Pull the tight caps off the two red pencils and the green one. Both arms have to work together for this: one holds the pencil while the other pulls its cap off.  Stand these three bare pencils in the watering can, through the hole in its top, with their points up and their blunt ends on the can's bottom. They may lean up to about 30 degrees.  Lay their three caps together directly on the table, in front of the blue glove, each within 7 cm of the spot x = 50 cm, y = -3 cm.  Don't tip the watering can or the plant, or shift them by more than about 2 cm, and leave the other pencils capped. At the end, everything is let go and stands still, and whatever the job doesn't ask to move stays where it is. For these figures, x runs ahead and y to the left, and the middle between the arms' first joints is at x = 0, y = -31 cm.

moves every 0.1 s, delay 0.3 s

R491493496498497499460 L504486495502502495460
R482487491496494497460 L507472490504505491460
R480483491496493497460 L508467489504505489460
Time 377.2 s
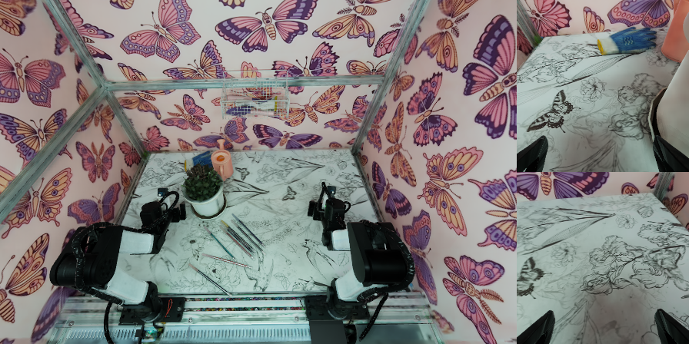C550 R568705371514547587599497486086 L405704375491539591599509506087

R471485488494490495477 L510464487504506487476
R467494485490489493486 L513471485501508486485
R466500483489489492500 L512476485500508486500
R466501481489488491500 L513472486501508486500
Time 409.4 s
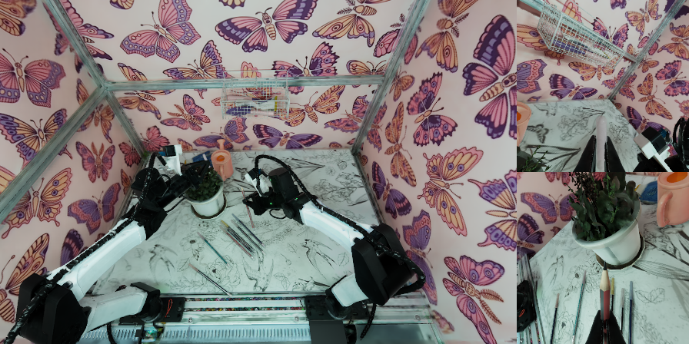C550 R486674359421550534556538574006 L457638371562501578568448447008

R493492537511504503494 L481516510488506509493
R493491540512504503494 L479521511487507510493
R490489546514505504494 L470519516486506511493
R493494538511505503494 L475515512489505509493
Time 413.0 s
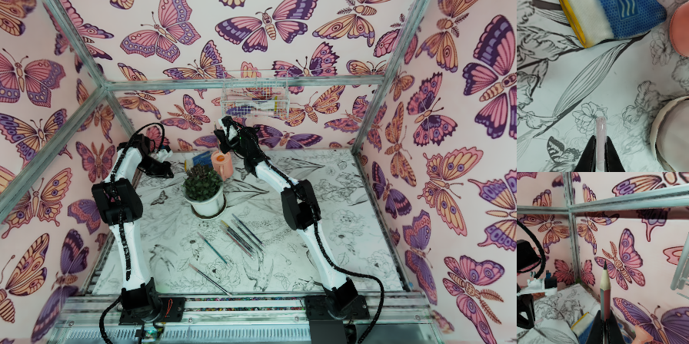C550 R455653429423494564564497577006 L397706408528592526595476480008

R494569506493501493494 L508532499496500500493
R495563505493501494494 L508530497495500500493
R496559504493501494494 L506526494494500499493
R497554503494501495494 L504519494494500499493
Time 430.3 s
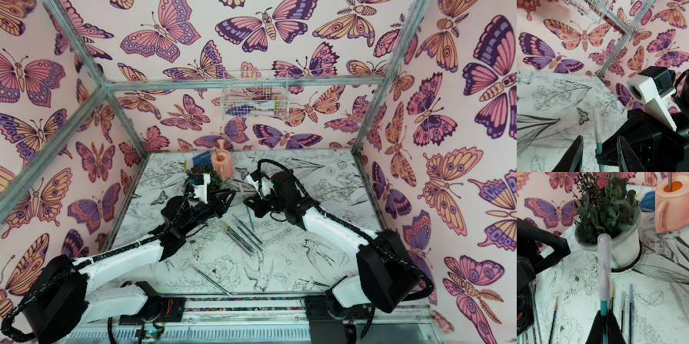C550 R487672356420546538556536575006 L476658357569504572562446443032

L501496499
R500502500 L501496499
R500503500 L501497499
R500502500 L501497499
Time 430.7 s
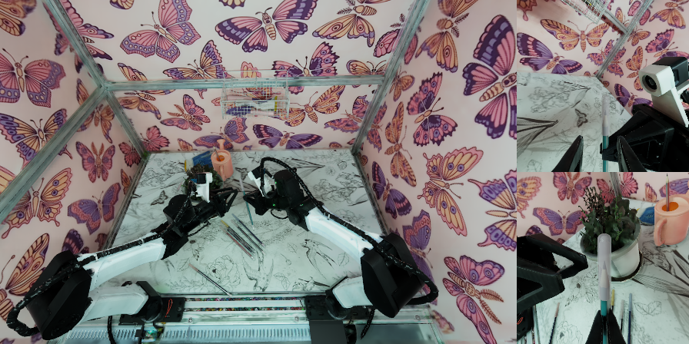C550 R488668357418541540555534577006 L477658357570503571561446442032

R500502500 L501497500
R500502500
R500502500
R501502500
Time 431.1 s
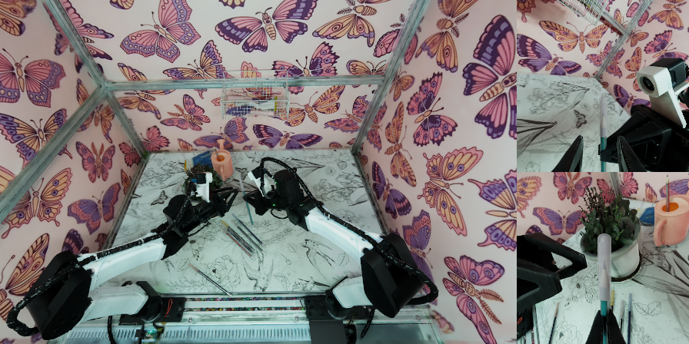C550 R488668357418541540555533577006 L478657357570502571561446442032

R501502501
R501502501
R500502500
R500502500
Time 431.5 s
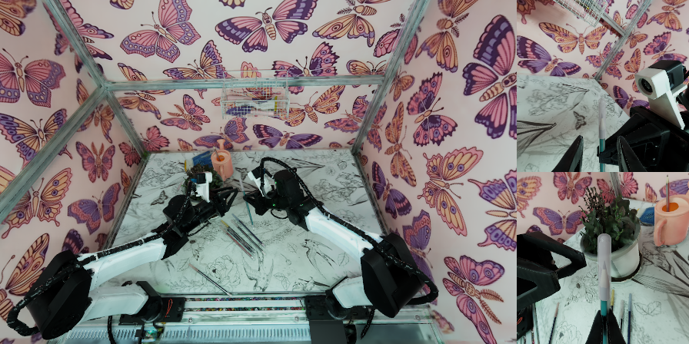C550 R488668357418541540555534577006 L478657357570502571561446442032

R500502501
R501501501
hold
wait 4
L508499508501501501500
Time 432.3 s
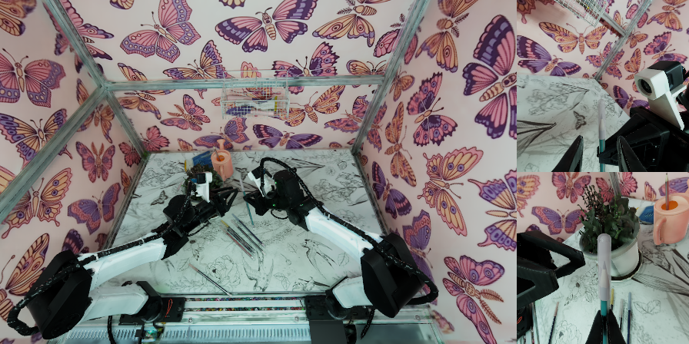C550 R488668357419542540555534576006 L478657357570502571561446442032

L516497516502502501500
L519496518503502501500
L517496514503501500500
L510495507503501500500
L506496504503500500500
L502496502503500500468
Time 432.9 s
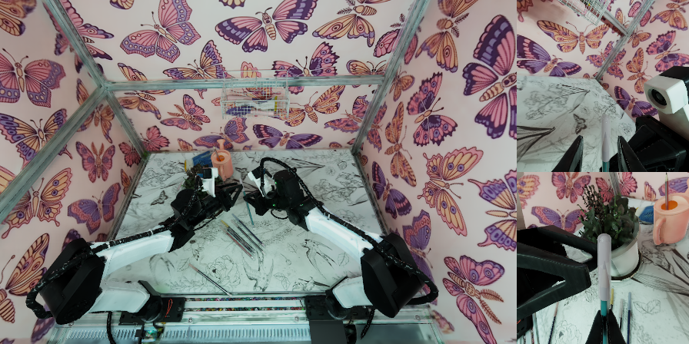C550 R488668357419542540555534576006 L483657363570503571561446442032

L500497500503500501468
L500498500502500501487
L500498500502500501493
L500498500502500501493
